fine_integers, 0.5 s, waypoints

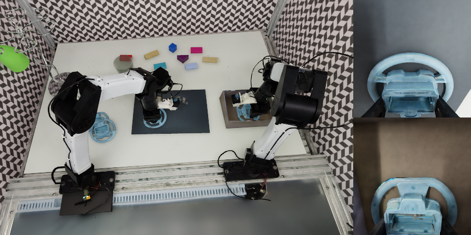R 252 -361 26, -2 17 -98, 100 -1 -2, 59. L 259 55 26, 0 0 -100, -100 -9 0, 59. Camera -182 -31 836, 46 -1 -89, -7 -100 -2
25196,-36075,2575,-21384,-21051,-1608,5903,25917,5478,2566,23191,-21150,-28,5884

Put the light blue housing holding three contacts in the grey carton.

25196,-36075,2575,-21372,-21050,-1588,7310,25763,5651,2062,23102,-21250,-231,8318
